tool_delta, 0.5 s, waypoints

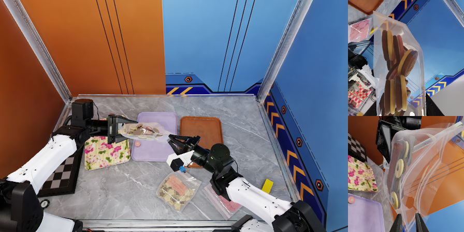R -11 610 404, -84 -10 54, 30 -90 30, 17. L -150 597 440, 99 16 7, 6 -71 70, 46. Camera 881, 0 77 64, 100 1 0

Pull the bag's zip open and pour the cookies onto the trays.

R516509482516498514483 L499499501500500500455
